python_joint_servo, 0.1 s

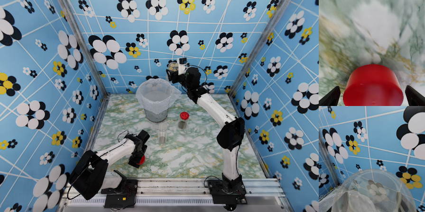R joints 27 121 120 1 -4 5, 572 -2 398, 86 51 0, 51 -86 -10, 67. L joints -32 75 36 -49 0 -104, 156 207 21, 0 -1 -100, 95 -31 0, 92. Camera -118 77 881, 64 0 -77, 0 -100 0
right.servo_j([0.476, 2.109, 2.094, 0.022, -0.065, 0.094])
right.gripper.move(0.067)
left.servo_j([-0.563, 1.312, 0.624, -0.861, 0.003, -1.810])
left.gripper.move(0.092)

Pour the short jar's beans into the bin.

right.servo_j([0.391, 2.038, 2.010, 0.107, -0.160, 0.066])
right.gripper.move(0.025)
left.servo_j([-0.560, 1.264, 0.681, -0.958, 0.005, -1.808])
